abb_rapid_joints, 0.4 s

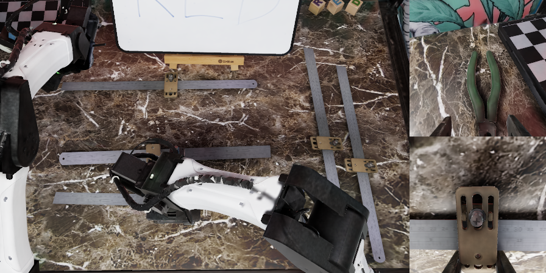R joints 64 118 80 -53 0 65, 164 28 22, -1 -2 -100, -3 -100 2, 32. L joints -8 138 105 -52 -55 -82, 487 368 61, 19 79 -58, 97 -24 -1, 55. Camera 3 -14 839, 38 -2 -93, -1 -100 2
T_ROB_R: MoveAbsJ [64.1,117.9,80.2,-52.9,-0.1,64.7], vmax, fine, tool0;
T_ROB_R: g_MoveTo 31.6;
T_ROB_L: MoveAbsJ [-7.8,137.5,105.2,-51.9,-55.1,-82.1], vmax, fine, tool0;
T_ROB_L: g_MoveTo 55.0;

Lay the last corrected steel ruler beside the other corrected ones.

T_ROB_R: MoveAbsJ [64.3,115.8,83.1,-57.9,-0.1,64.9], vmax, fine, tool0;
T_ROB_R: g_MoveTo 0.0;
T_ROB_L: g_MoveTo 55.2;
